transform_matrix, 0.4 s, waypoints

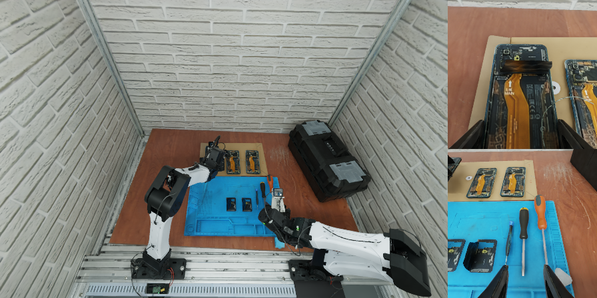R 224 -146 110, 82 0 -57, 1 -100 1, 40. L 485 122 62, 75 5 -66, 5 -100 -2, 77. Camera -123 71 894, 64 -1 -77, 1 -100 2
right matrix: 0.574 0.011 0.819 0.224 0.018 -1.000 0.001 -0.146 0.818 0.014 -0.574 0.110; gripper: 0.040
left matrix: 0.656 0.047 0.753 0.485 0.018 -0.999 0.046 0.122 0.754 -0.017 -0.656 0.062; gripper: 0.077

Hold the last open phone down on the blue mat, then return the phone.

right matrix: 0.574 0.010 0.819 0.224 0.017 -1.000 0.001 -0.146 0.819 0.013 -0.574 0.110
left matrix: 0.630 -0.306 0.714 0.461 -0.212 -0.952 -0.220 0.120 0.747 -0.013 -0.664 0.071; gripper: 0.036
